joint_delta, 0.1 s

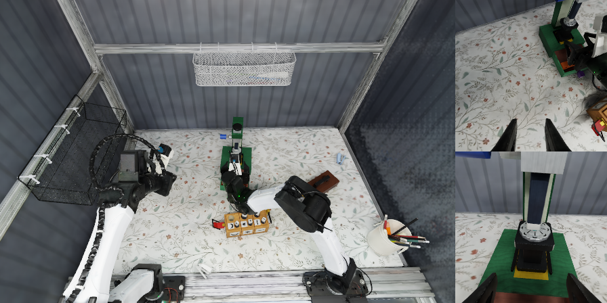R joints 49 128 70 41 52 10, 446 12 98, 98 -7 -19, -6 -100 5, 72. L joints -3 61 62 -48 15 16, 296 248 244, 65 -30 -70, -42 -91 0, 28. Camera -122 54 880, 63 -1 -77, -2 -100 -1

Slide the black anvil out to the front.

R498502510529518507501 L500500500500500500499
